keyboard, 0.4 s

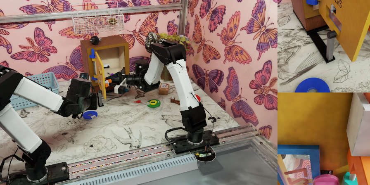R -158 581 1106, -100 0 -4, 0 -100 -1, 20. L -217 573 925, 5 39 92, 100 -1 -5, 42. Camera 715, 0 51 86, 100 0 0

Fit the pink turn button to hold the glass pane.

R> d2 s2 x20 L> x1
